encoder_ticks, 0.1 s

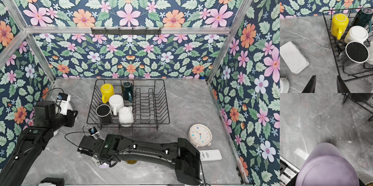R joints 76 107 92 -55 15 39, 151 104 144, 34 27 -90, 57 -82 -3, 68. L joints -3 57 49 -28 8 2, 321 262 217, 78 -18 -60, -20 -98 4, 35. Camera -115 -57 900, 63 -1 -78, -1 -100 1
2910,3264,3097,1423,2217,2493,68,2009,2696,2603,1726,2142,2070,35

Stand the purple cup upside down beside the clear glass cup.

2920,3271,3091,1398,2226,2500,28,2014,2697,2608,1715,2122,2084,34
